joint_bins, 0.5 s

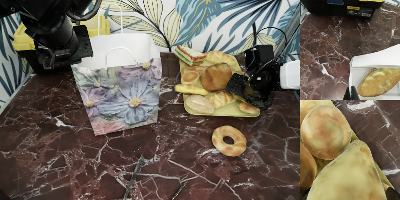R joints 5 101 54 -8 18 35, 421 -314 51, 56 -25 -79, -53 -84 -11, 90. L joints -31 81 84 -65 -29 -46, 324 209 253, 58 22 -79, 36 -93 1, 2. Camera -36 11 511, 67 2 -74, 4 -100 1

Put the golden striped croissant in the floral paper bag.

128 128 128 127 128 128 214 128 128 128 128 128 128 0
